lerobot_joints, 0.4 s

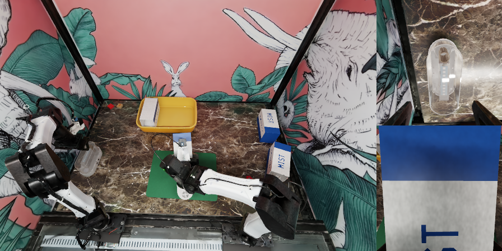R joints 64 87 54 -17 43 39, 267 -20 158, 82 11 -57, 14 -99 0, 79. L joints 34 97 82 -70 3 32, 276 475 145, 10 0 -100, 2 -100 0, 79. Camera -106 -73 878, 60 5 -80, 8 -100 0
{"right_j1.pos": 64.0, "right_j2.pos": 87.2, "right_j3.pos": 54.0, "right_j4.pos": -17.0, "right_j5.pos": 43.3, "right_j6.pos": 38.9, "right_grip.pos": 83, "left_j1.pos": 34.2, "left_j2.pos": 96.8, "left_j3.pos": 81.6, "left_j4.pos": -69.8, "left_j5.pos": 2.8, "left_j6.pos": 32.3, "left_grip.pos": 84}

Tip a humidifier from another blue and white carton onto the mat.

{"right_j1.pos": 54.6, "right_j2.pos": 96.0, "right_j3.pos": 65.3, "right_j4.pos": -22.1, "right_j5.pos": 31.5, "right_j6.pos": 35.5, "right_grip.pos": 79, "left_j1.pos": 34.2, "left_j2.pos": 96.8, "left_j3.pos": 81.6, "left_j4.pos": -69.8, "left_j5.pos": 2.8, "left_j6.pos": 32.3, "left_grip.pos": 84}
